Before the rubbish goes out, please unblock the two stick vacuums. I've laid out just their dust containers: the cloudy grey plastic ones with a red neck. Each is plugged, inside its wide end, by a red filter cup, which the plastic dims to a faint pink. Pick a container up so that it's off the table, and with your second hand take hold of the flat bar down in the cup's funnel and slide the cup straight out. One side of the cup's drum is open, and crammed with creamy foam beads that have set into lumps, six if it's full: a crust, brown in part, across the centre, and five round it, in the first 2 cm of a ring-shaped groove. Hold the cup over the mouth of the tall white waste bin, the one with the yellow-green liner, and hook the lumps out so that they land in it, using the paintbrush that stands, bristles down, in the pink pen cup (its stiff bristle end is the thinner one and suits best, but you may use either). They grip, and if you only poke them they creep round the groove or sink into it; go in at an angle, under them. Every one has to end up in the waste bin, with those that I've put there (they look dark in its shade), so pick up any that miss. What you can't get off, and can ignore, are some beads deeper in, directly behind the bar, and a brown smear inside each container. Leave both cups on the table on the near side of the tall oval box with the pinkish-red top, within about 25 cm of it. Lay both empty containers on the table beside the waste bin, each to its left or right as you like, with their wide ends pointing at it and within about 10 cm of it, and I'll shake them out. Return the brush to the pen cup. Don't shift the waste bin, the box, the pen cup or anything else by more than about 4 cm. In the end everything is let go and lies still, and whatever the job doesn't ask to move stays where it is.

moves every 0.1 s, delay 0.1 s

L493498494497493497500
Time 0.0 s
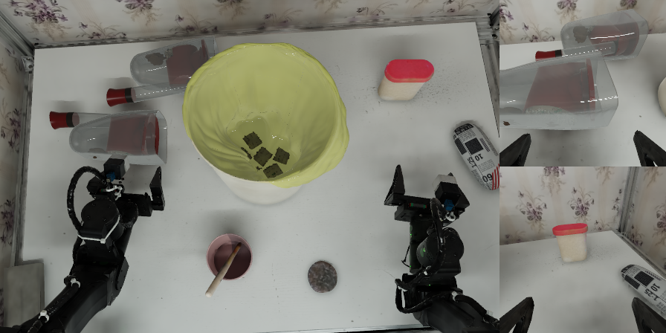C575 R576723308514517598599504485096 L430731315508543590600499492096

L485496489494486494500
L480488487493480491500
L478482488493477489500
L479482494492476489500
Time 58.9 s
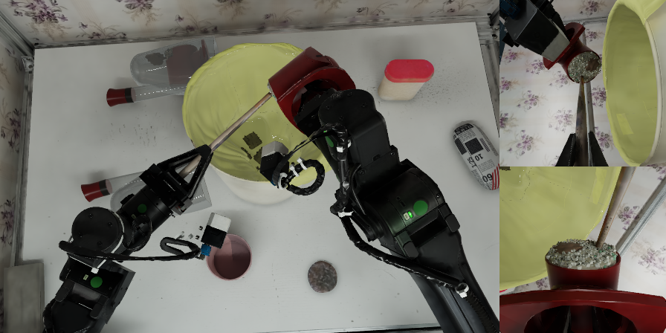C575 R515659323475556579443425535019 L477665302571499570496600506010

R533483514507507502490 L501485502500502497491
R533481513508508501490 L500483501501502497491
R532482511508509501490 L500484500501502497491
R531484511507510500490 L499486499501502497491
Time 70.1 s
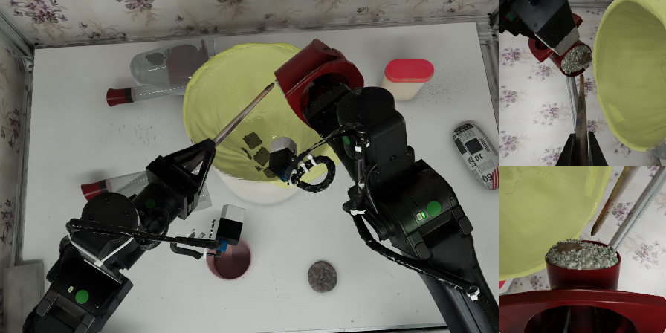C575 R517656324473551581444423530019 L478658301560521577485598485010

R503498501
R501498500
R501498500
hold
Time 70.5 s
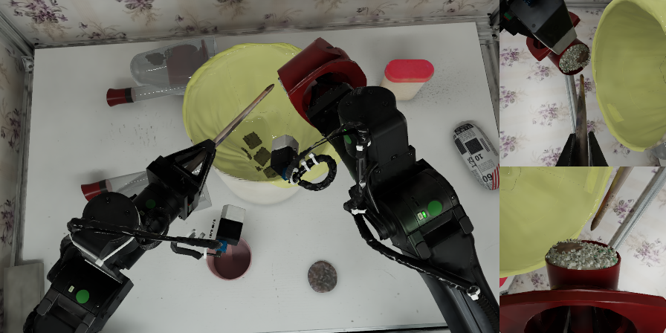C575 R518656324474551582444423531019 L478658301560522577485598485010

hold
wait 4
R498494505506496504490 L498499502496505496491
R496489510511493507490 L495498504492508491491
R499490511514490509490 L492496508488509488491
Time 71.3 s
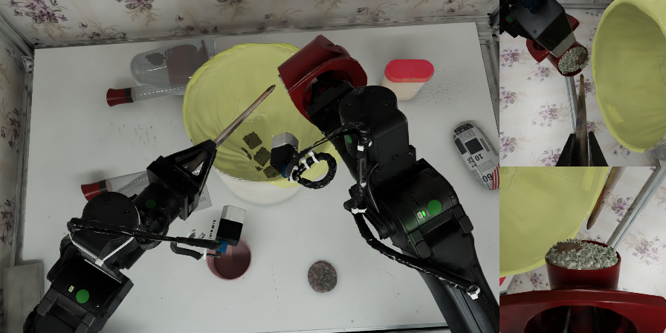C575 R519656326474549583446421530019 L478659302561522576486598484010

R499486508517488509490 L490493510486509485491
R499484503519486509490 L495487508486510484491
R499481500521486508490 L498484505486510483491
R499482497519487506490 L502485501488509485491
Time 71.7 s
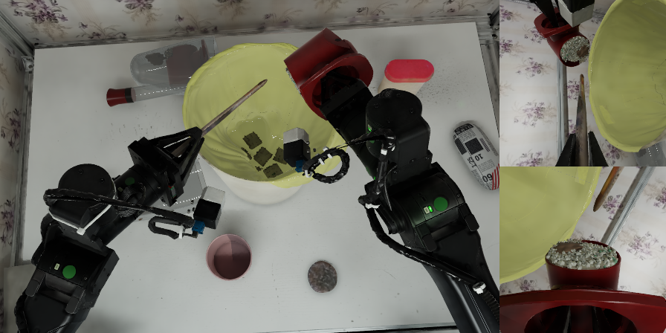C575 R522659329464537586452414517019 L473659307568523570499595470010

R498484495516489504490 L504488498490508488491
R497486494513491503490 L504490497493507491491
R497490493511492502490 L503489498495505493491
R499493493509493501490 L501489500496504494491
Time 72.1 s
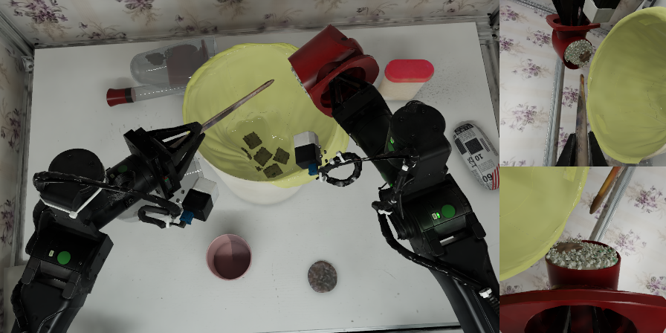C575 R524658329457526587456410505019 L474659308573523564505592462010

R500496493508494500490 L500489501496503494491
R500497494507494500490 L500489501496503494491
R498495494506495500490 L499490500497502496491
R497494495505495500490 L500490500499502497491
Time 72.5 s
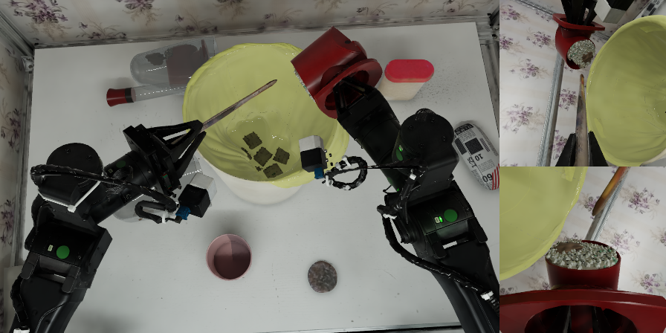C575 R525659329455522587457410501019 L474658308575522563508590458010

R496493495504496499490 L499490499500502497491
R496494494503496499490 L499491499
R497495494503497499490 L499491500
R497496494503497499490 L499492500
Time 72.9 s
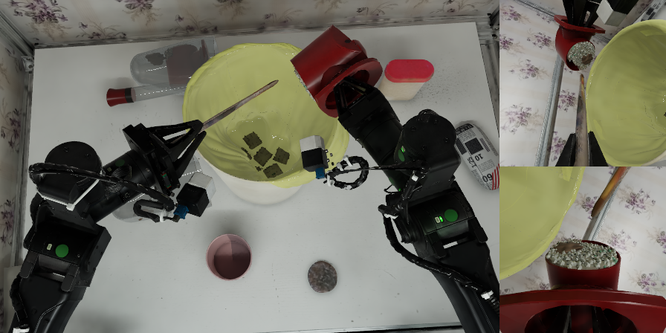C575 R525658329454520586457410498019 L474658308576522562509590457010

R498496495502498499490 L500494500
R498498498 L500497500
hold
hold
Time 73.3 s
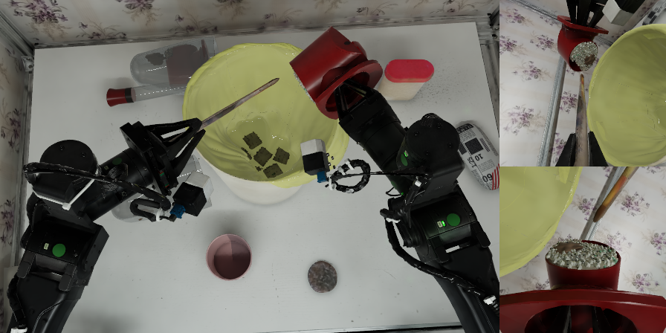C575 R525657327452518586457410495019 L474656308577520561510590457010

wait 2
R494501499500498500490
R489501497500497500490 L500499500
R486501495500496500490
R483501494500496500490 L500498501
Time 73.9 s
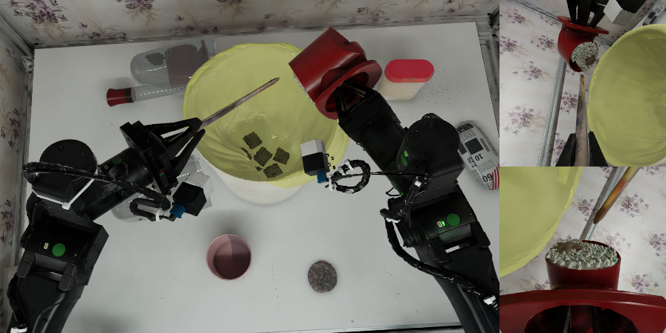C575 R524657327452518586457410495019 L474656308577520561510590457010

R482502494499496500490 L499498501501499500491
R483501494499496500490 L499499501
R483502494499496500490
R483502493499496500490
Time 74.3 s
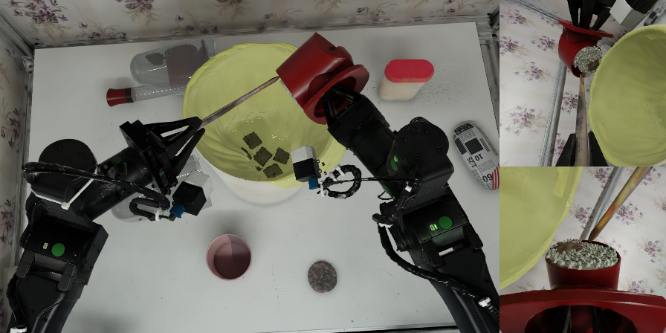C575 R519657325448518583457410493019 L474655308577520561510590458010

R481502492499495500490 L499501501
R480502492499495500490 L498502502500498501491
R481502492499495500490 L498502502
R482502492499496500490 L498503502
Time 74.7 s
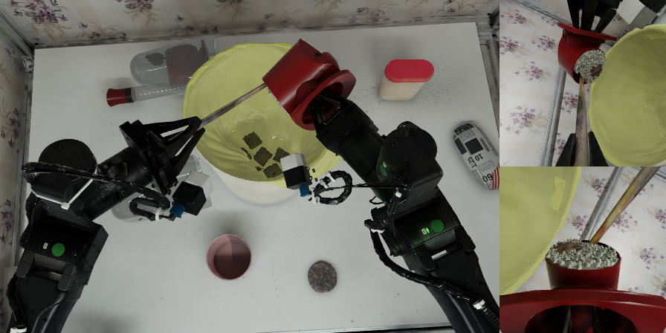C575 R514657322444518581457410491019 L474655308577520561510590458010

R485502494499497500490 L498504501499498501491
R487502495499497500490 L498504501
R491502496 L499505500
R494502498 L499506499498499501491
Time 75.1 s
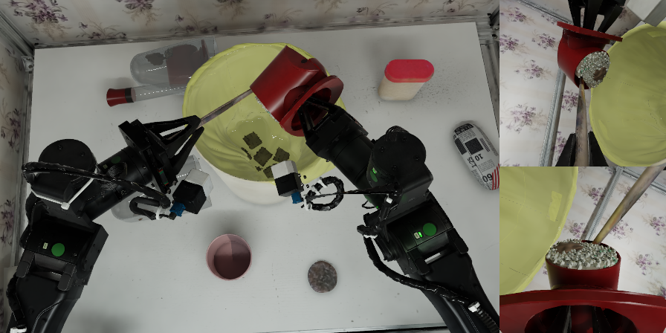C575 R510657320441518579457410489019 L474655309576520562511590458010

R495502499 L499507499497499502491
R496502499 L499508498496499502491
R497502500 L499509498496500502491
R498502500 L500509497496500502491
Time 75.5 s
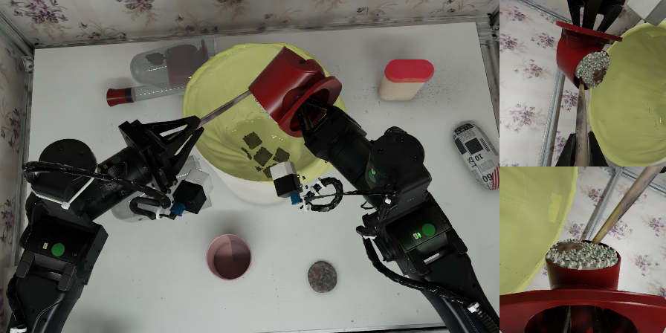C575 R510657320441518579458410489019 L474655309576520562510590458010

R499502501 L500510497495500502491
L500511496495500502491
R500501501 L500511495495501502491
R500501502500501500490 L500512495494501502491
R501500502 L501513495494501502491
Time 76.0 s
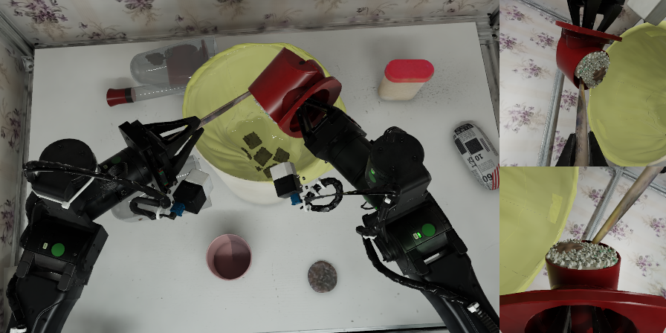C575 R510657320441519579457410490019 L474656309576521562510590457010

R502500503 L501513494494501502491
R503500503 L501513494493502502491
R504500503 L501514493493502502491
R505499504 L501514493493502502491
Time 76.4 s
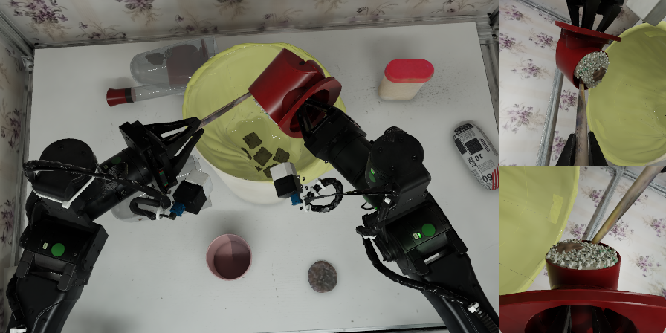C575 R510657320441519578457410490019 L474656308576522562510589456010

R505499504500502501490 L501515493493502502491
R505499504 L502515492493502502491
R507498505 L502515492492503502491
R509498506501503501490 L502515491492503502491
R511498507501503501490 L502516491492503502491
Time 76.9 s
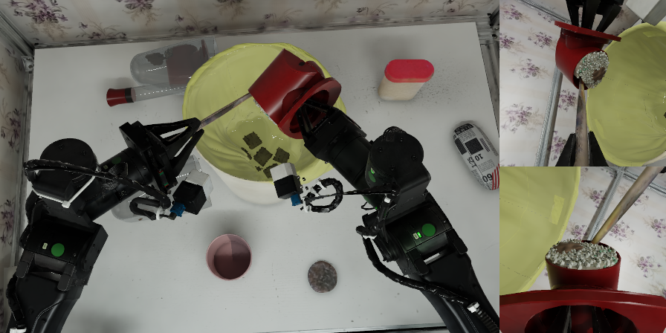C575 R510658320441520578457410490019 L474656308576522562510589456010

R514497509501505501490 L502516491492503502491
R516497510501505501490 L502516491492503502491
R520497512501507501490 L502514492493503502491
R523497513501507501490 L502512493494503502491
